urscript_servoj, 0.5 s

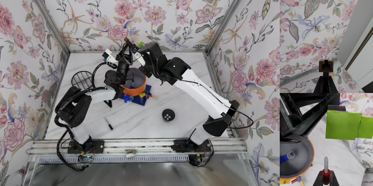R joints 49 91 106 -54 26 -17, 331 -35 358, 78 22 -58, 56 -67 49, 10. L joints -38 101 57 79 -17 -77, 411 51 385, 80 -25 55, -53 13 84, 7. Camera -159 4 903, 50 -1 -87, -1 -100 0
servoj([0.8532, 1.5956, 1.8473, -0.9485, 0.4619, -0.2896]) # right
rq_move(229) # right
servoj([-0.6584, 1.7659, 0.9914, 1.3868, -0.3043, -1.3435]) # left
rq_move(235) # left

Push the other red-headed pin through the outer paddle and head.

servoj([0.8569, 1.5845, 1.8635, -0.8807, 0.4674, -0.2861]) # right
rq_move(255) # right
servoj([-0.6601, 1.7663, 0.9884, 1.4017, -0.3054, -1.3456]) # left
rq_move(255) # left
